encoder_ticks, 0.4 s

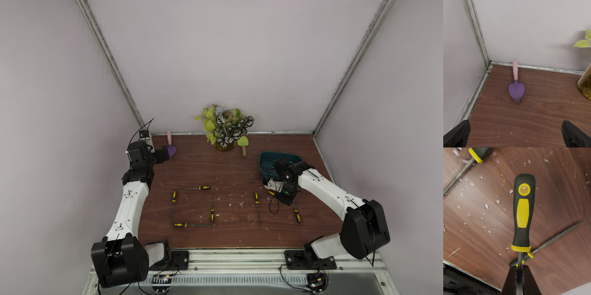R joints 21 84 62 -69 5 -29, 225 -229 100, 0 -8 -100, 78 -63 6, 8. L joints 8 71 59 -13 0 0, 400 365 275, 89 13 -44, 14 -99 1, 93. Camera -126 50 897, 65 1 -76, 0 -100 -2
2291,3005,2751,1258,2102,1718,8,2141,2852,2716,1895,2052,2051,93

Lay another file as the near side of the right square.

2354,2868,2629,1287,2015,1511,0,2141,2852,2716,1895,2052,2051,93
